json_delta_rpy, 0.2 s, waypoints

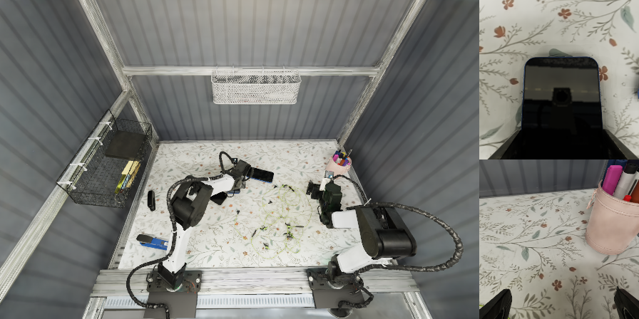R 383 -340 87, 90 -21 -38, -21 -98 3, 94. L 449 85 21, 57 8 -82, 2 -100 -9, 71. Camera -117 54 894, 63 0 -77, -1 -100 -1

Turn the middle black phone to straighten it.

{"right": {"position": {"x": 4.7, "y": 11.0, "z": 1.6}, "rotation": {"roll": -0.5, "pitch": 1.2, "yaw": 3.2}}, "left": {"position": {"x": -0.4, "y": -11.5, "z": -3.0}, "rotation": {"roll": -1.0, "pitch": 0.0, "yaw": -2.0}, "grip": 0.90}}
